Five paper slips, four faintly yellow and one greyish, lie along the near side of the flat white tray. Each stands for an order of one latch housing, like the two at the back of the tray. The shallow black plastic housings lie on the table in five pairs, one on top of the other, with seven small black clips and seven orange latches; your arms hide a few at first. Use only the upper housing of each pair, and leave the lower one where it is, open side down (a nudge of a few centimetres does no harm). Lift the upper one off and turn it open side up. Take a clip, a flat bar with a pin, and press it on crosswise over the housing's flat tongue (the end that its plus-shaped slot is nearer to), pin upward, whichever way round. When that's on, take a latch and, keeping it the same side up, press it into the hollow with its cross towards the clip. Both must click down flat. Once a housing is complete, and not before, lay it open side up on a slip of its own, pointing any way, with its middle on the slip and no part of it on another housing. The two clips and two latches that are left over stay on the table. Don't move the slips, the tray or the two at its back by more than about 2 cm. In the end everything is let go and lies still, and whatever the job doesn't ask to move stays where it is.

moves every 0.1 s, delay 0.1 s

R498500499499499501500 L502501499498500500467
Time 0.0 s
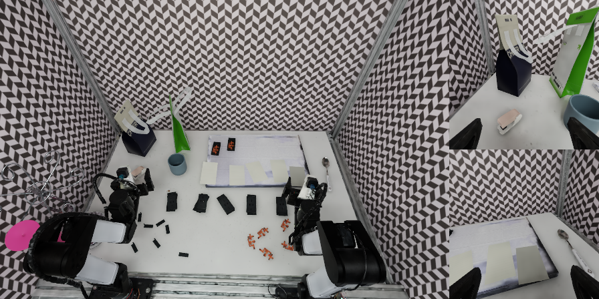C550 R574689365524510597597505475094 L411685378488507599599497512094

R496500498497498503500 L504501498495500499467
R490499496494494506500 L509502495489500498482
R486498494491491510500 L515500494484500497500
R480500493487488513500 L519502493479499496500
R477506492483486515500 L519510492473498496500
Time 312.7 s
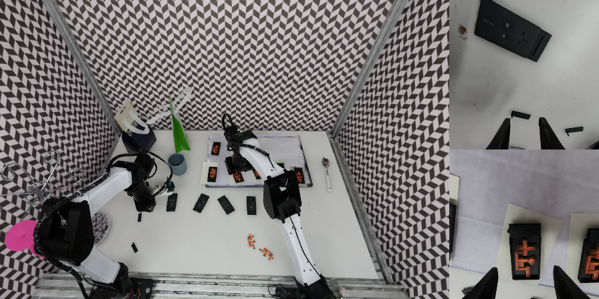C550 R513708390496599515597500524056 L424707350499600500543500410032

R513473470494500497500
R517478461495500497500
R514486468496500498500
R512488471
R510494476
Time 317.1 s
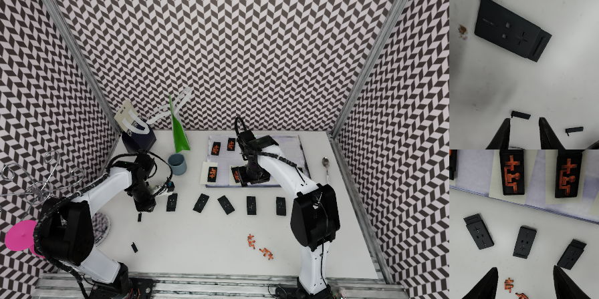C550 R524691364498599512597499523056 L424707350499600500543500410032

hold
hold
hold
hold
hold
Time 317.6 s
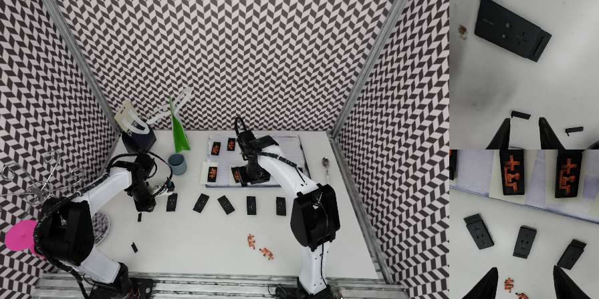C550 R524691364498599512597499523056 L424707350499600500543500410032

done
